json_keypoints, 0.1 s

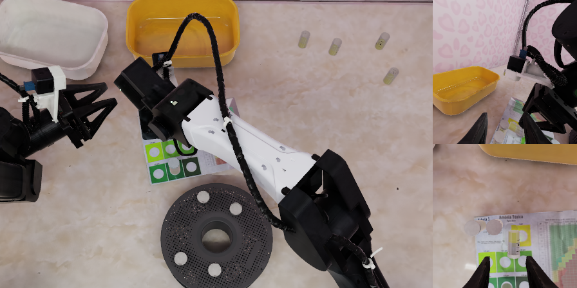R 405 67 80, 42 11 -90, 17 -99 -4, 41. L 414 176 151, 53 -85 3, -83 -51 23, 42. Camera 20 -6 877, 38 -2 -92, -1 -100 2
{"right": {"points": [353.7, 54.3, 187.9, 399.5, 97.2, 81.1, 409.8, 36.9, 78.9]}, "left": {"points": [351.0, 277.5, 146.8, 388.6, 159.9, 157.9, 439.9, 191.2, 144.0]}}

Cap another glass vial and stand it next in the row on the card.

{"right": {"points": [357.7, 51.2, 178.2, 402.2, 90.0, 69.3, 411.6, 28.8, 68.9]}, "left": {"points": [350.9, 277.5, 146.7, 388.5, 159.9, 157.8, 439.8, 191.2, 143.9]}}
